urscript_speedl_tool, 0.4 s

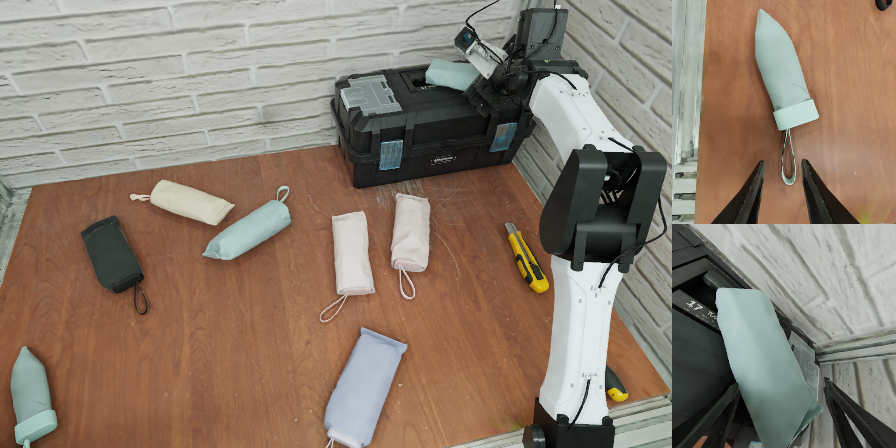R 304 478 765, -6 51 86, 63 -64 43, 88. L -449 653 103, -8 88 47, 97 -4 23, 40. Camera 701, 0 78 63, 100 0 0

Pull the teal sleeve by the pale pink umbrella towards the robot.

speedl(in_tool([-0.008, -0.013, -0.091, -0.01, -0.02, -0.01]), a=5) # right
rq_move(16) # right
speedl(in_tool([0.078, 0.043, -0.056, -0.05, 0.02, 0.09]), a=5) # left
rq_move(146) # left
